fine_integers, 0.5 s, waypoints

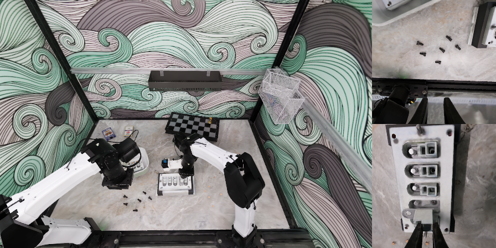R 255 -59 100, -11 20 -97, 99 0 -11, 13. L 156 178 200, 0 1 -100, 4 -100 -1, 20. Camera -123 -65 854, 69 -1 -72, 0 -100 1
25496,-5902,10045,-20735,-20607,-900,1317,15598,17751,19985,-31322,-640,-25,2040

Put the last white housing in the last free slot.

25434,-4851,11253,-20516,-20423,-1671,0,15585,17757,19977,-31320,-638,-22,2002
